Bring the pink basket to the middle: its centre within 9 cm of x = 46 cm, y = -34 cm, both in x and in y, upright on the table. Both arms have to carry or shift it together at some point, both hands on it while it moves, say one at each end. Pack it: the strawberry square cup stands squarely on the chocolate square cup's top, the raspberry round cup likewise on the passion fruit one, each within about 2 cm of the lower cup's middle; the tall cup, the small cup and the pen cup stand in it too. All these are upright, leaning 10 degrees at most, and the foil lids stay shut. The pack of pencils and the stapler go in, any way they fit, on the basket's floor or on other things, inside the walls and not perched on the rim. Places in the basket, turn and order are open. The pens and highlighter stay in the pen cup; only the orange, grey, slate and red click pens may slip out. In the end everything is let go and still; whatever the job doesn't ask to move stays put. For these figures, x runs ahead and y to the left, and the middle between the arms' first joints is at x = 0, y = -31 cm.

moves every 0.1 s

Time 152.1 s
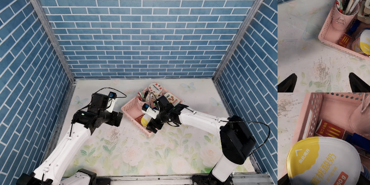C550 R520695356458588524551500586090 L470669352522579557593500464092

R498499501
R499499501500499500482
R499498501500499500482
R500498501500500500486
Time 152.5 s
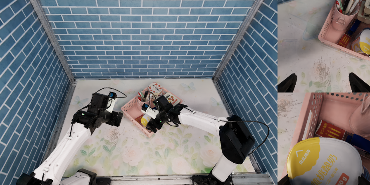C550 R520695356458588524551500586086 L470669352522579557593500464092

R500499501500500500487
R500499500500499500487
R500499500500499500488
R500485500
R500471499
R500453500
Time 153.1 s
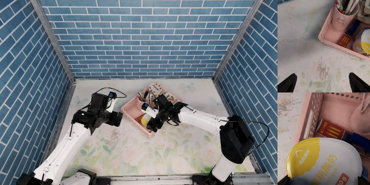C550 R520692356460589522551501586085 L470669352522579557593500464092

R499440501
R501424499502500502490 L514508501500505499500
R503415495 L528515503499510497500
R508408490 L551529506498517494494
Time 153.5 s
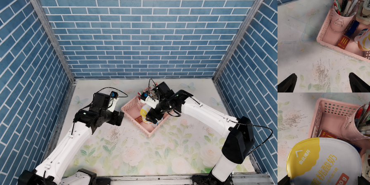C550 R518671359459588525551500586085 L473670354525578557592499460091

R513410486 L568540506497524492494
R535439469499500499490 L578548505496528490492
R556471455496501497490 L582547506497529489500
R571508444494502495490 L583541506499530487494
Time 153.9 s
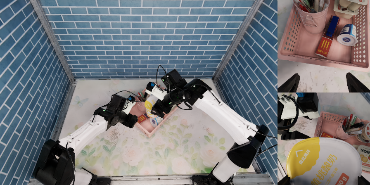C550 R527652352458587526552499585085 L495686357543580542579489440081

R574519445496503497490 L583537505500530486500
R560532454 L572527505501527487500
R546543464503500504490 L563515506503523487500
R532554475504499505490 L541503502504516490500
